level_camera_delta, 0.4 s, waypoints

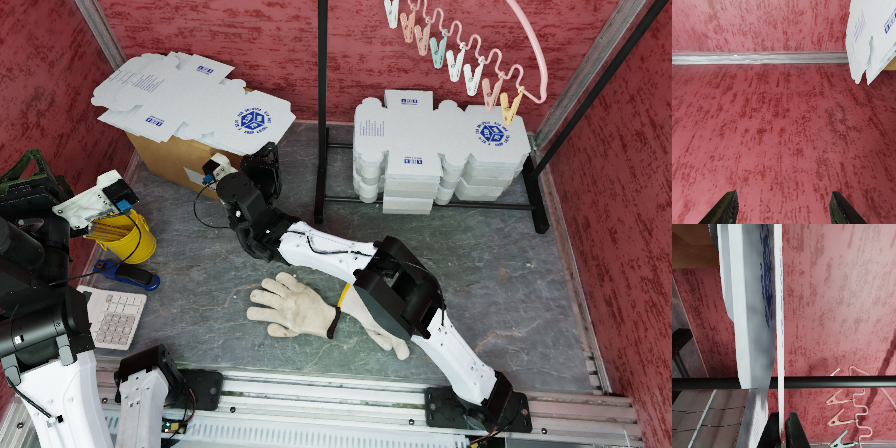R -125 613 534, 16 0 99, 0 -100 0, 1. L -405 442 343, -31 -1 95, -1 100 0, 54. Camera 853, 1 86 50, 100 -1 0

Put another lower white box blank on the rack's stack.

R505444478503497505499 L500500500500500500501
